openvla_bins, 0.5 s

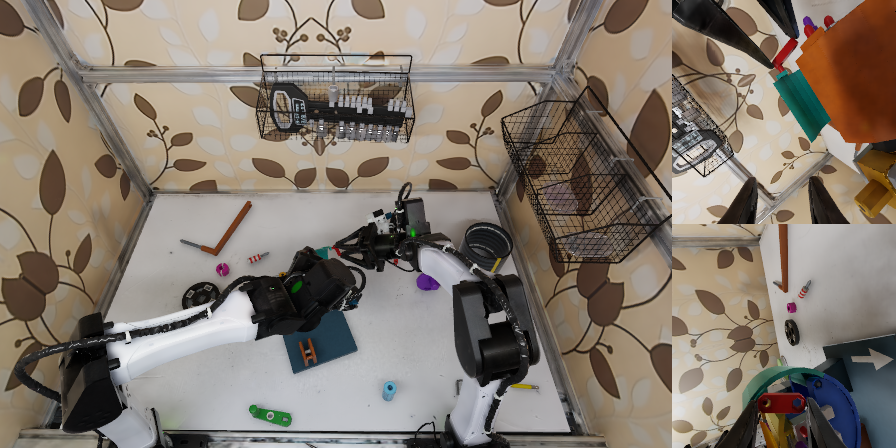R 17 60 885, -90 10 43, 37 71 61, 33. L -62 73 781, -6 -41 91, -43 83 35, 34. Camera 901, -2 -63 -78

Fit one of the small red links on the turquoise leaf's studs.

126 128 128 128 128 128 0 128 128 128 128 128 128 94
